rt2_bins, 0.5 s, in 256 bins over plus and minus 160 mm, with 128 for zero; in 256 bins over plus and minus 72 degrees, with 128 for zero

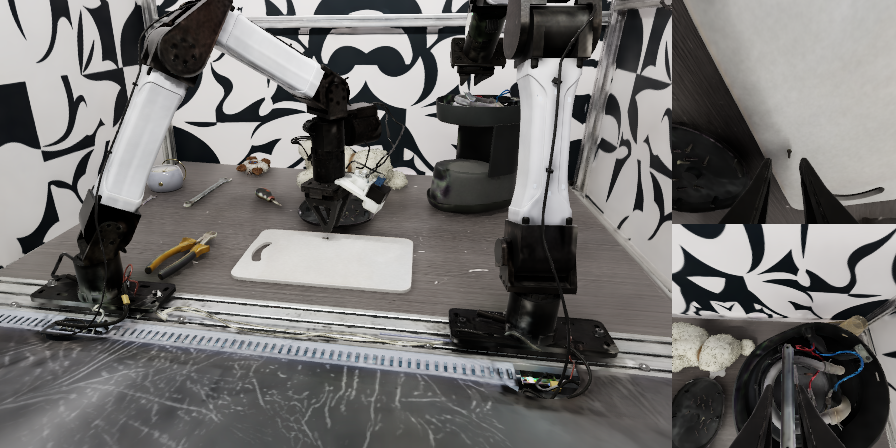R 515 -252 286, 73 4 -68, 6 -100 0, 22. L 266 4 44, 2 -3 -100, -95 31 -3, 25. Camera -550 -138 393, 91 15 -39, 16 -99 0

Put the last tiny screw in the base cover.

0 128 128 128 128 128 128 193 128 127 128 128 128 128 187
